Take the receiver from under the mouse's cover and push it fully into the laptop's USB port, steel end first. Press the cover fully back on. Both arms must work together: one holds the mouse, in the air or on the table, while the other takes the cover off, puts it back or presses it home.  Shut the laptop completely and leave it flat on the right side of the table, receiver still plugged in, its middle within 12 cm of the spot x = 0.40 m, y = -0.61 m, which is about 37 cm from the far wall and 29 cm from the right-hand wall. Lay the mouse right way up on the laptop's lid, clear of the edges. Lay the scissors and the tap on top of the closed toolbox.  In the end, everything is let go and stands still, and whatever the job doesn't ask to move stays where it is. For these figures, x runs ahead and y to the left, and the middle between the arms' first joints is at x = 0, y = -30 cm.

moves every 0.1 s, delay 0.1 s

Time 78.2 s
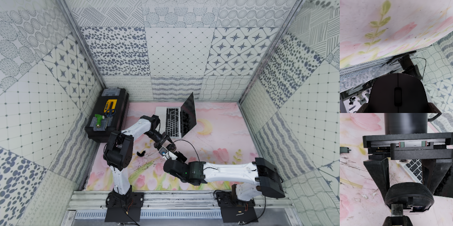C551 R505687331465556575567460562013 L507697342575554461564454562056

R512505495499500497500 L499499497
R512505495499500497500 L499499497
R511504496499501497500 L500499497
R508504497499501497500 L500499497
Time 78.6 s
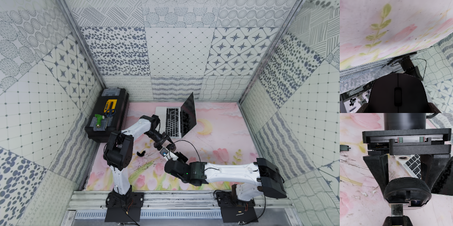C551 R507687331465557575567460562013 L507698342575554462565454561056

R505504498 L500499498
R504503500 L500499498
R502501501 L500499498
hold
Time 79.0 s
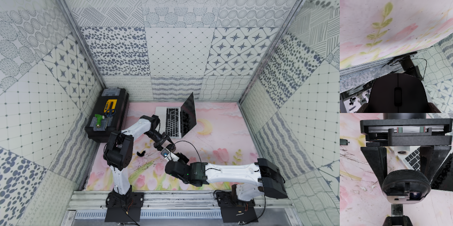C551 R508688330467558574566459562013 L507698342575554461565455562056

hold
hold
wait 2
R506502505499504502490 L493500499507502502490
R512506509498508503490 L486501498514505504490
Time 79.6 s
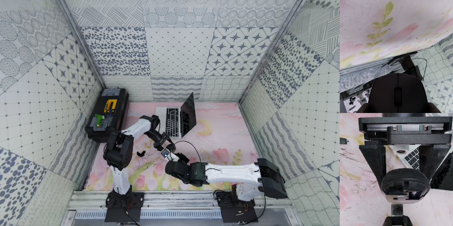C551 R509688330467558574567458562013 L507698342574554461565456562056

R518509512498511504490 L480501497520508506490
R521511515497513505490 L476499496524510507490
R522512515497514505490 L475500497526510507490
R521511515497515506490 L474503498526510508490
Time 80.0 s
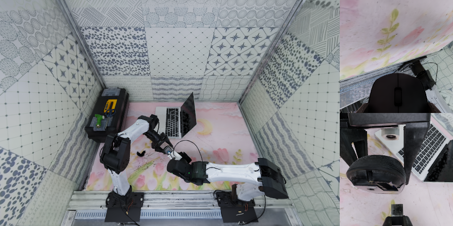C551 R513691333472559576574462556013 L503697341569564465572450549056

R521511514497515506490 L473505499527510508490
R522512514497515506490 L474505501527510508490
R523512514497514505490 L474505502528510508490
R523512514497514505490 L474504503528511508490
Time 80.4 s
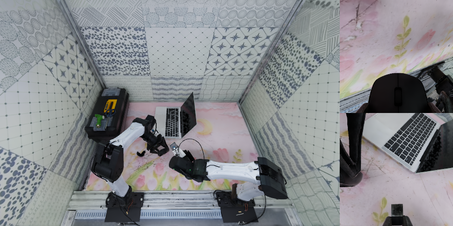C551 R519694337480560578583468546013 L496698338560576474579447530056

R522511514497514505490 L474504505528511508490
R522512514497514505490 L474504506529511508490
R522512514496514505490 L475505506529510508490
R523514513496515505490 L475505506529510508490
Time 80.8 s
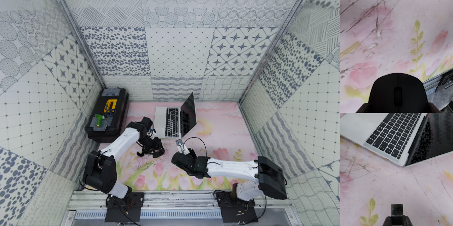C551 R526697342488561578590474534013 L489698336552584487585448508056

R516511508497510503490 L475505508529510508490
R509509503498506501490 L475506510529510508490
R504507500 L476509511530510508490
R503506500 L476511511530510509490
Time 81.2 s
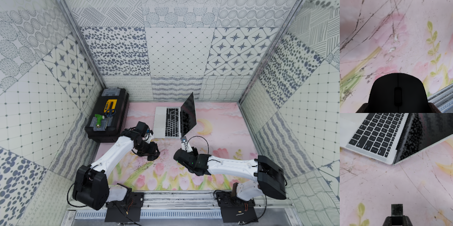C551 R530698345493562578594479525013 L481700334546589502588455488056

R503506500 L477512512531511509490
R503506500 L477512514531510508490
R502506500 L477512516532510508490
R502505500 L478511517532510508490
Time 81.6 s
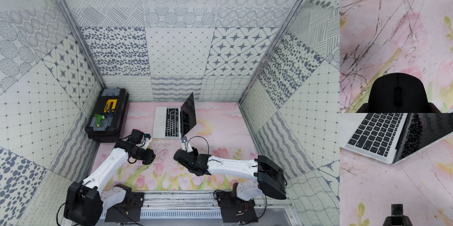C551 R530698345494562578595479524013 L474705332540590517589466470056

R502505500 L480508517531510508490
R501504500 L483505518529509507490
R501502500 L486503519526508506490
L491499519521506504490
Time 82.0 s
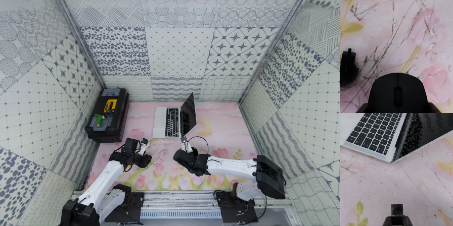C551 R530700345495563578594478524013 L468710331537587532587480455056

L492498518519505504490
L493497517518504503490
L492498515517503503490
L492499514517503503490
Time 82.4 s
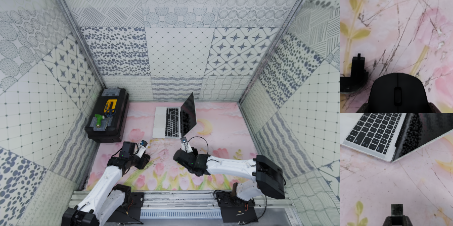C551 R530700345495563578594478524013 L466712332536584540585488449056

L492498514517503503490
L493497513516503502490
L496495514514502501490
L499493514511502500490
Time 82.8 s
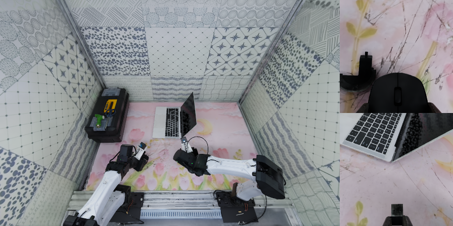C551 R531700345495563578594478524013 L463714332534582546584495446056

L501493513510502500490
L501493513509501499490
L502493512508500499490
L502493512508500499490
